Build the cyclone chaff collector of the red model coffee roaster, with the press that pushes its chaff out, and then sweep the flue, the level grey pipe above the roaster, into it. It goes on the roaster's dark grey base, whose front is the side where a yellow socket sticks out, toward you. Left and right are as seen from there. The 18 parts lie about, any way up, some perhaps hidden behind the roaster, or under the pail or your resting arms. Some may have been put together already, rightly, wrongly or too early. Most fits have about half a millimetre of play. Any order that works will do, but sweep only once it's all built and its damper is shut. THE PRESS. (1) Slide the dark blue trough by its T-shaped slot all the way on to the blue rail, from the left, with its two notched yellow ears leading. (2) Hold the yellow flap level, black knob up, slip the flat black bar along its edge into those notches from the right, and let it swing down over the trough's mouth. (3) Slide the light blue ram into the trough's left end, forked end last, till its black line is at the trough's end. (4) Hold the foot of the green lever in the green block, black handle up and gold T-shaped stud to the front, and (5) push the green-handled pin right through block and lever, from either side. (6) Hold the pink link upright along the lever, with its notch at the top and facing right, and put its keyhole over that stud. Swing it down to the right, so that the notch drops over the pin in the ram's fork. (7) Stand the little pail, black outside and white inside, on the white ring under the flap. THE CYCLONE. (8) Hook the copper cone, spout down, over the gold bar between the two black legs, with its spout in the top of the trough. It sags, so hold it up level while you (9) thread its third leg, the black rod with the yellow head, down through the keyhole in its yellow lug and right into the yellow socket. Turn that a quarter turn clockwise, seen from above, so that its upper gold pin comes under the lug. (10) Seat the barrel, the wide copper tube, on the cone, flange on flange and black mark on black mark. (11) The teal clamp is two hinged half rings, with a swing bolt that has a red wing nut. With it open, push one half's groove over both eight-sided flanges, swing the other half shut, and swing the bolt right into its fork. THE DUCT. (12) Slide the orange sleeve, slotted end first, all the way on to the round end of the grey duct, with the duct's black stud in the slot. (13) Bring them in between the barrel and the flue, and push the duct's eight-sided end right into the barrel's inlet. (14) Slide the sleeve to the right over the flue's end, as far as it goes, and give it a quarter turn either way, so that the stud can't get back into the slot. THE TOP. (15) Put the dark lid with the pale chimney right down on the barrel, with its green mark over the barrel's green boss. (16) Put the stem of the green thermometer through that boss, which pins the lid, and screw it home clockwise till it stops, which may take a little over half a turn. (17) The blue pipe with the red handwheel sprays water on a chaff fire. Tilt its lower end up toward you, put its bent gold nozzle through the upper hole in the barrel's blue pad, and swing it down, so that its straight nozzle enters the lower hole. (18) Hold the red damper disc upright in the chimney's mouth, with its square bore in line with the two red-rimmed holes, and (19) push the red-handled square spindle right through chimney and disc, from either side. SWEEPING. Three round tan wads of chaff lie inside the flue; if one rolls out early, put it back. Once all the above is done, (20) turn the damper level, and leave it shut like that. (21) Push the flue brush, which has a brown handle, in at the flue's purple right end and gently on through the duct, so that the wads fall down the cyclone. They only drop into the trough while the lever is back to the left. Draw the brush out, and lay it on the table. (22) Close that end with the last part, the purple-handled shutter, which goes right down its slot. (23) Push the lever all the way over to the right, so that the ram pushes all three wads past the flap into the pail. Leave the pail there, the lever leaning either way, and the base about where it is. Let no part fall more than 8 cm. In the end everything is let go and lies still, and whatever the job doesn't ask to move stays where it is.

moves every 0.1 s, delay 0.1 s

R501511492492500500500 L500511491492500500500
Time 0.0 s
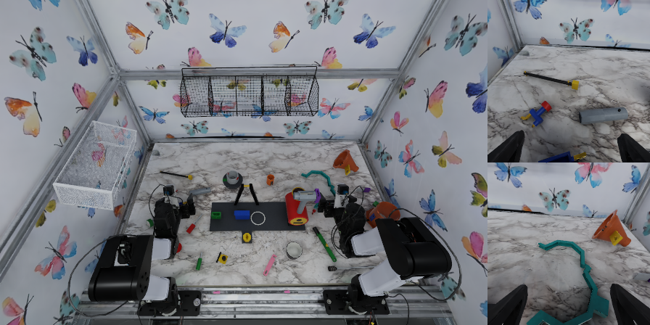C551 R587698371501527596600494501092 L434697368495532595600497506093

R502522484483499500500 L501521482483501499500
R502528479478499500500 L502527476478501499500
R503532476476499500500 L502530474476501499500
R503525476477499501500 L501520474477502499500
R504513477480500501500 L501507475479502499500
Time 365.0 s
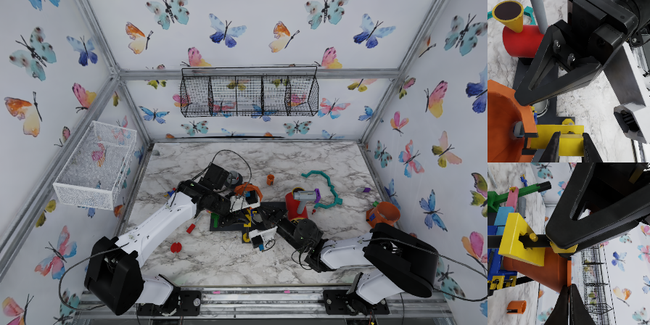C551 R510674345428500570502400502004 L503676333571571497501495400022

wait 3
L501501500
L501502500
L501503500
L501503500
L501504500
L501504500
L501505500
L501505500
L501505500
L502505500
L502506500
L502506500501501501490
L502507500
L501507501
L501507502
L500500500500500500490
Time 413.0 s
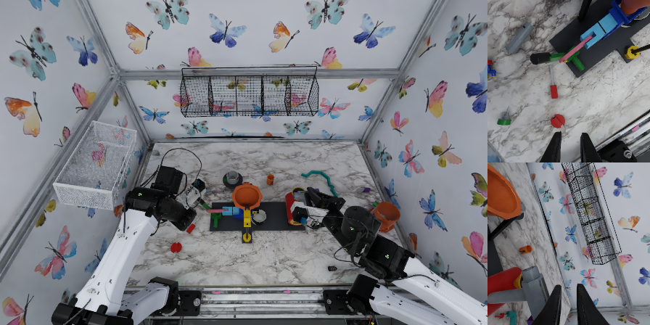C551 R548645342461520590531411534019 L454673333519594530581503441020

R528496499484512508500 L476494512508480499500
R529497499482512509500 L474495513509478499500
R534495500481514512500 L471496514509475498500
R533498500480513514500 L471496514509473498500
R530509500479512514500 L472496514509473498500
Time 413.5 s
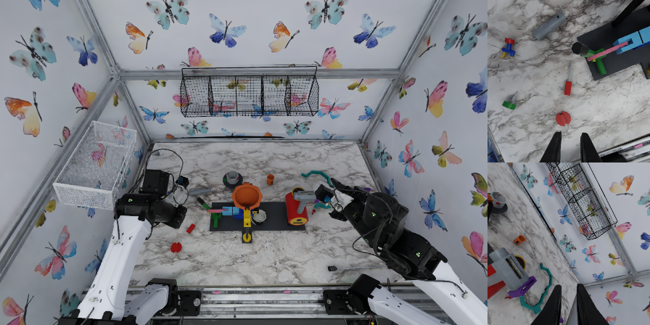C551 R563635343476527593553423536019 L445674336512592538593502465020

R528515500478511515500 L474497513509473498500
R526520500478510515500 L475498512508473498500
R526522501479510516500 L477498510508474498500
R526526502481510517500 L483495509508481499500
R527529502481510517500 L488492508507488500500
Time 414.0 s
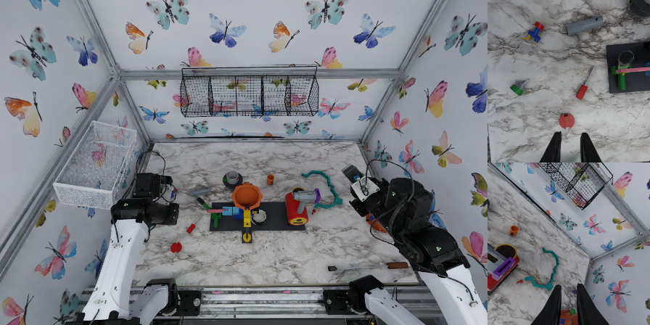C551 R581635345492541591577445532019 L436677338503591542600499497020

R526532503482510516500 L492490508507493501500
R525533504484509515500 L494490507506496502500
R514528503487505512500 L495491507506497502500
R514531503488505511500 L495491506506497503500
R517536504488506511500 L496492505505498502500
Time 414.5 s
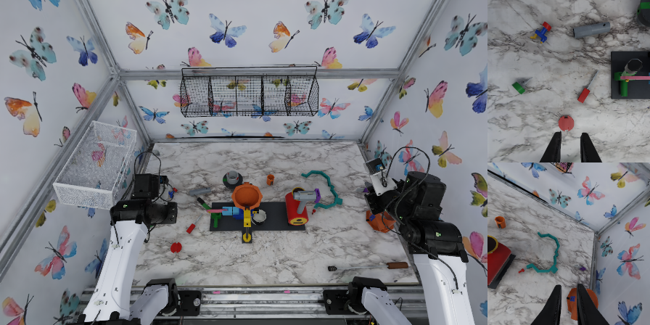C551 R593642346500552585589461523019 L436676338502590544600498501020

R520538504487507510500 L497494504504498502500
R521544505487507510500 L498497502
R520544506487506510500 L499498501
R522545505488507510500
R522544506489507510500
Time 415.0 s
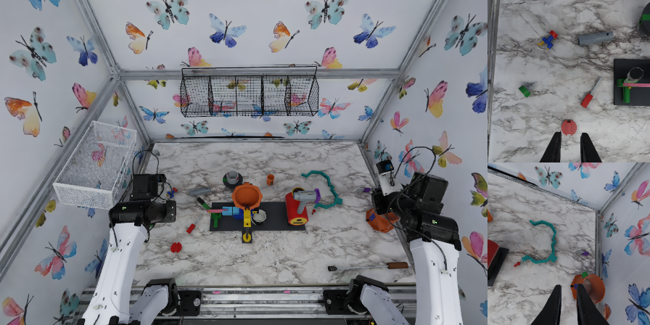C551 R605653348506563578595473513019 L434675340499588548600500503020

R521544506490507510500
R521545506490508510500
R514534505493505508500
R514536504492505508500
R515539502491505508500
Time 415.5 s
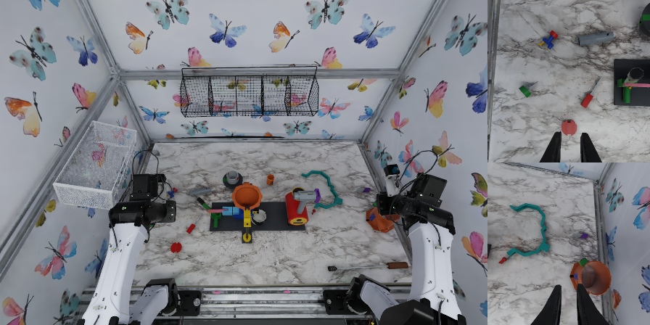C551 R615667350510572568599484503019 L434675340499588548600500503020

R518547501489507510500
R512541500490505509500
R508538499491504508500
R506533499493503508500
R507534498492503508500
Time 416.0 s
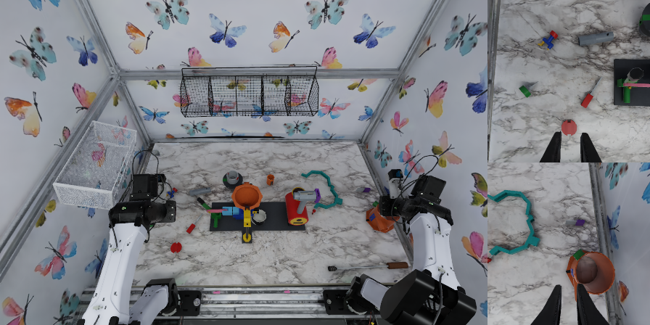C551 R623678350511579560599491494019 L434675340499588548600500503020

R505533497492503508500
R502529497493502507500
R499525496494501506500
R499524496494501506500
R497521496495500506500
